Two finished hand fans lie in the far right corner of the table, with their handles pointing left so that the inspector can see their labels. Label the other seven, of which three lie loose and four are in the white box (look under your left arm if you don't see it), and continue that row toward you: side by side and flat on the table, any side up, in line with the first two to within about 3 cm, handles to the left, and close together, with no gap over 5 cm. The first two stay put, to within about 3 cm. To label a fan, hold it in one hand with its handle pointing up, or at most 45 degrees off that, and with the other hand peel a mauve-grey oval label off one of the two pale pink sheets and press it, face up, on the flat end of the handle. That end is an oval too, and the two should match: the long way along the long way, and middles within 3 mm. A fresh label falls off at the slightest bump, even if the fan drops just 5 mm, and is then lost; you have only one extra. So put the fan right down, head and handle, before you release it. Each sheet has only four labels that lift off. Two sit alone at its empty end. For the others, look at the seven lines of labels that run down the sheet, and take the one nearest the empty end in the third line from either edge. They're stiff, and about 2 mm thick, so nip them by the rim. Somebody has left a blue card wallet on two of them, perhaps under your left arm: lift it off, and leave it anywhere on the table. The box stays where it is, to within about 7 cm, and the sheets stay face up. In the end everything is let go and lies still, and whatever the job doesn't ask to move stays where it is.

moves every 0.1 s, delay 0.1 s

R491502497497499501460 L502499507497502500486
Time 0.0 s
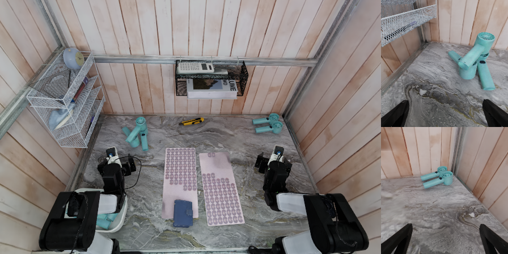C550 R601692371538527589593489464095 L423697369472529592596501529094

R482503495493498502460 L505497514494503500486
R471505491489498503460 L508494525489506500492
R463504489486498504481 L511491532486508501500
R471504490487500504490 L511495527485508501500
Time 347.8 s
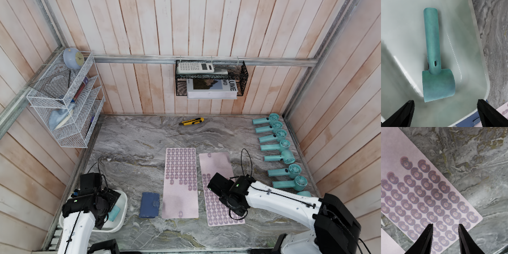C550 R550708322517595525580501440038 L425703315491595529540477589081

R456502488490482504500
R460502489490483503500
R457502488490482503500
R455502488490481503500
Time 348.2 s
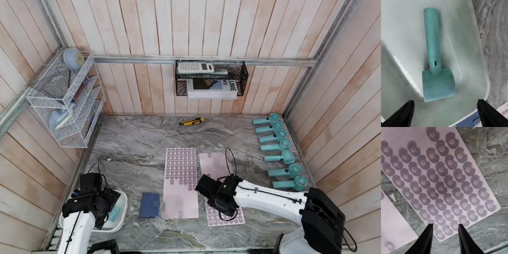C550 R537708320511597522589500454038 L425703315491595529540477589081

R459502488490482503500
R458502487490482503500
R457502487489481503500
R460502487490482503500
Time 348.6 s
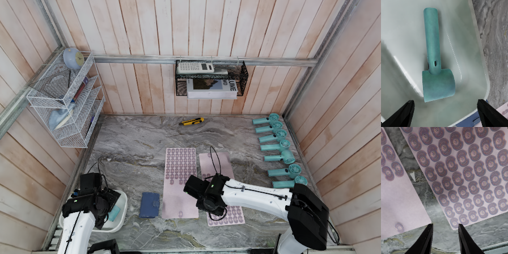C550 R525708318505598517595501469038 L425703315491595529540477589081

R458503487489481503500
R458504485489480502500
R460504487490481502500
R464506487490483502500
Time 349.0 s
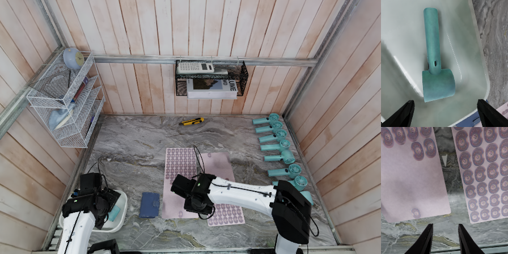C550 R512708317499599512599502486038 L425703315491595529540477589081

R471507488491486501500
R474508490492488500500
R477508491492490500500
R482507491493492500500
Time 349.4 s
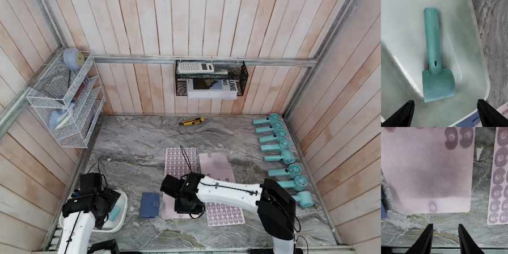C550 R503709315497600507600503498038 L425703315491595529540477589081

R486508493494494500500
R489509494494495500500
R490510494495496500500
R490511495495497500500
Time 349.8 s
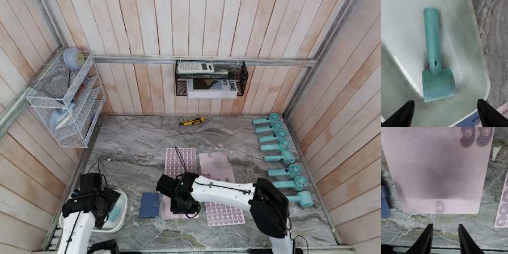C550 R499711315497600505600503502038 L425703315491595529540477589081

R489510496496498500500
R487509496496498500500
R489507496496498501500
R492506495496498501500
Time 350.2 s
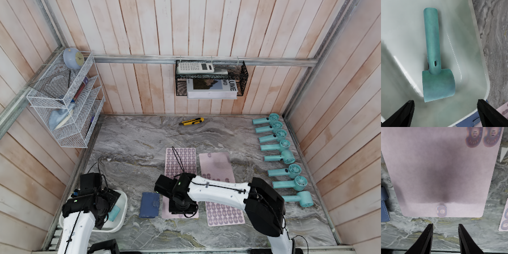C550 R498713316498600504600502502038 L425703315491595529540477589081

R494505494496498500500
R494505494496498501500
R494505494496498501500
R495505494496498500500
R495504495497498500500
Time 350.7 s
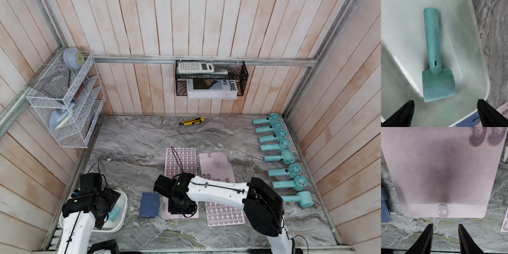C550 R497713316497600503600503502038 L425703315491595529540477589081

R496502496
R499500498
hold
hold
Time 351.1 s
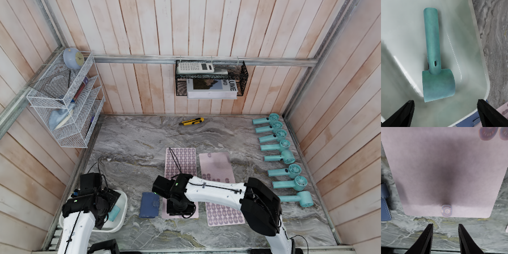C550 R496714314497600501600503504038 L425703315491595529540477589081

hold
hold
hold
hold
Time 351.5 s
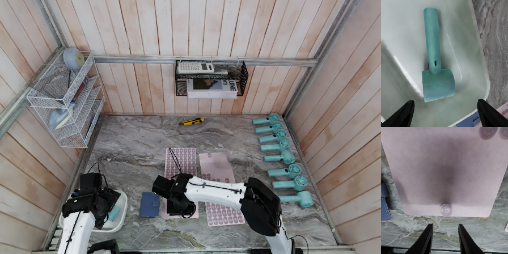C550 R496714314497600501600503504038 L425703315491595529540477589081

hold
R500502501 L500503500498500500500
R500504501 L500506500497500499500
R500505501 L500507500496500499500
R500507501 L500508500496500499500
R500508501 L500508500496500499500
R500508501 L500508500497499499500
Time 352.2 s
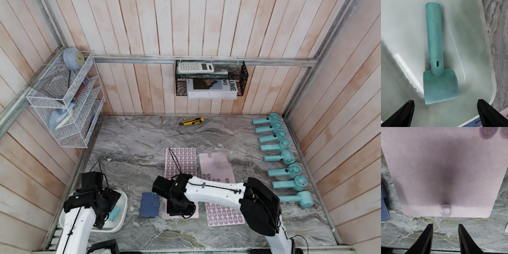C550 R496715314497600500600502504038 L425705315492597524540481590081

R501509501501501499500 L500508500497499499500
R502511500 L499508500496499499500
R503511500 L499508500496499499500
R503510500 L499508500496499498500
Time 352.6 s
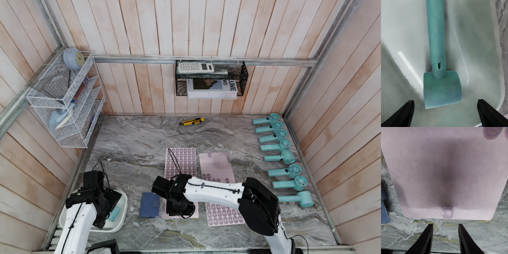C550 R495716314497600500600503504038 L425708315493598519540485590081

R503510500 L500508500496499498500
R503510500 L500508500496500498500
R503510500 L501508500496500498500
R504510500 L501508500496500498500
